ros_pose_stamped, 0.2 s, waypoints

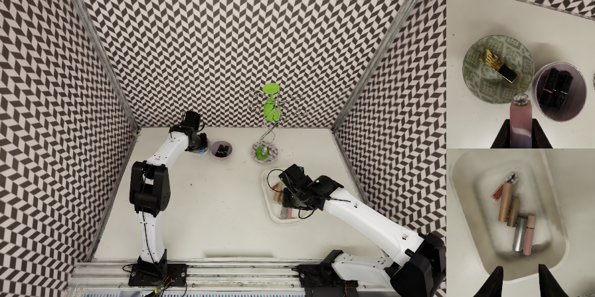R 229 -191 136, 36 -7 -93, -16 -99 1, 40. L 505 178 130, 49 -17 -86, 6 -97 23, 19. Camera -115 70 877, 63 0 -78, 0 -100 0
right_pose: {position: {x: 0.2295, y: -0.1910, z: 0.1361}, orientation: {x: 0.980, y: -0.076, z: 0.185, w: 0.020}}
right_gripper: {position: 0.0400}
left_pose: {position: {x: 0.5053, y: 0.1776, z: 0.1298}, orientation: {x: 0.962, y: 0.055, z: 0.247, w: 0.104}}
left_gripper: {position: 0.0187}

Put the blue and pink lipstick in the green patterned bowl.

right_pose: {position: {x: 0.2296, y: -0.1911, z: 0.1362}, orientation: {x: 0.979, y: -0.076, z: 0.185, w: 0.020}}
left_pose: {position: {x: 0.5439, y: 0.2031, z: 0.1086}, orientation: {x: 0.947, y: 0.201, z: 0.238, w: 0.073}}
left_gripper: {position: 0.0000}
